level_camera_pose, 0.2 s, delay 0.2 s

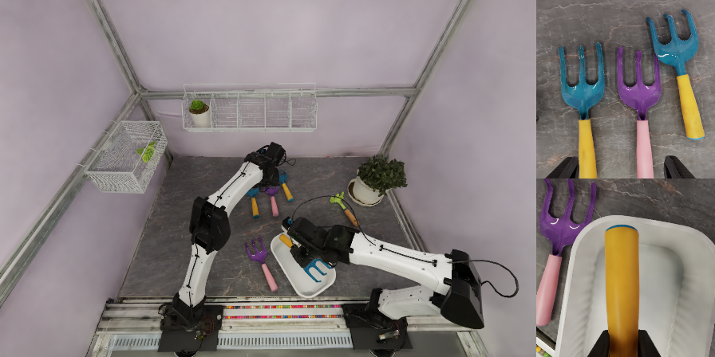R 99 738 291, -27 91 32, 76 0 65, 19. L -15 718 579, -1 89 46, 99 -3 10, 61. Camera 868, 0 77 64, 100 0 0
R525685323473591532576500565019 L496679395499589546599497510061

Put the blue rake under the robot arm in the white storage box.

R525683323473590535577499563000 L504698391494595532599502514060
